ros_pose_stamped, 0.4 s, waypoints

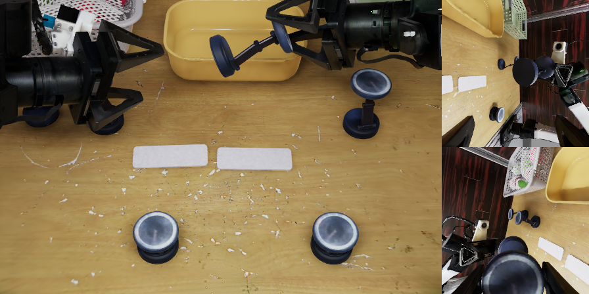R 351 -91 221, 32 90 -30, 22 -38 -90, 61. L 282 90 201, 40 -86 -32, -1 -35 94, 86. Camera -258 -1 726, 63 -1 -78, -1 -100 0
right_pose: {position: {x: 0.3511, y: -0.0912, z: 0.2207}, orientation: {x: -0.805, y: 0.003, z: -0.199, w: 0.559}}
right_gripper: {position: 0.0609}
left_pose: {position: {x: 0.2825, y: 0.0898, z: 0.2015}, orientation: {x: 0.805, y: 0.111, z: 0.169, w: 0.558}}
left_gripper: {position: 0.0857}

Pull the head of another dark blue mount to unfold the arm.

right_pose: {position: {x: 0.3510, y: -0.1062, z: 0.1807}, orientation: {x: -0.883, y: -0.101, z: -0.185, w: 0.419}}
right_gripper: {position: 0.0197}
left_pose: {position: {x: 0.2476, y: 0.1002, z: 0.1765}, orientation: {x: 0.876, y: 0.059, z: 0.184, w: 0.441}}
left_gripper: {position: 0.0883}
